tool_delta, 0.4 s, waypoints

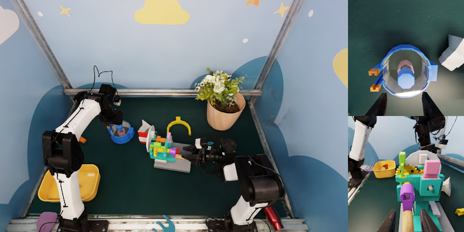R 53 744 396, -99 3 16, 16 2 99, 36. L -299 769 586, 5 96 28, 99 -1 -13, 49. Camera 898, 0 77 63, 100 0 0

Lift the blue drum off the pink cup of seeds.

R499500500500500501499 L493504504501497500501
